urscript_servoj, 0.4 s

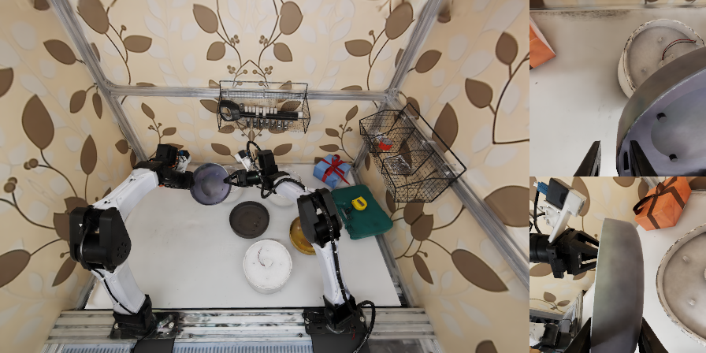R joints 25 131 101 1 -58 28, 463 65 184, 6 97 -25, 59 -24 -77, 38. L joints -7 106 90 -42 8 -1, 468 226 167, 50 -20 -84, -18 -98 12, 27. Camera -117 -52 863, 66 -3 -75, -3 -100 2
servoj([0.4290, 2.2778, 1.7584, 0.0159, -1.0135, 0.4856]) # right
rq_move(152) # right
servoj([-0.1175, 1.8505, 1.5688, -0.7296, 0.1431, -0.0103]) # left
rq_move(182) # left

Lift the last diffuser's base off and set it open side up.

rq_move(200) # right
servoj([-0.1212, 1.8540, 1.5836, -0.7319, 0.1373, -0.0205]) # left
rq_move(184) # left
